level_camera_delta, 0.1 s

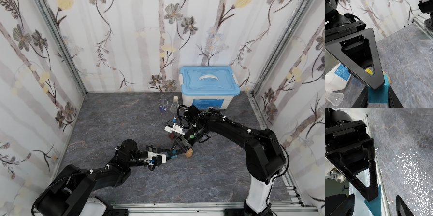R 47 738 354, -74 53 -43, 23 79 57, 58. L 26 741 346, 96 17 23, 11 55 -83, 29. Camera 905, 0 77 63, 100 0 0

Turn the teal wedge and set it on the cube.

R526482514500501500501 L500500500500500500493
